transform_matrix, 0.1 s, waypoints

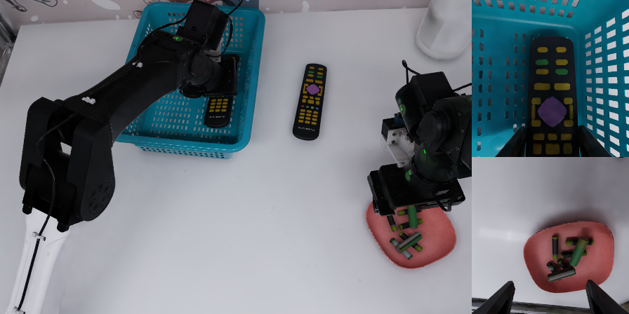R 266 -254 92, -1 0 -100, 18 -98 0, 72. L 547 55 38, 44 -21 -87, -8 -98 19, 49. Camera 10 -15 724, 47 4 -88, 3 -100 -3
right matrix: 0.983 0.183 -0.007 0.266 0.183 -0.983 0.002 -0.254 -0.007 -0.003 -1.000 0.092; gripper: 0.072
left matrix: 0.896 -0.082 0.436 0.547 0.013 -0.978 -0.210 0.055 0.444 0.193 -0.875 0.038; gripper: 0.049

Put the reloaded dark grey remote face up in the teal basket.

right matrix: 0.984 0.175 -0.013 0.265 0.175 -0.984 -0.001 -0.254 -0.013 -0.001 -1.000 0.092
left matrix: 0.898 -0.077 0.433 0.547 0.018 -0.978 -0.209 0.055 0.440 0.196 -0.877 0.038; gripper: 0.007
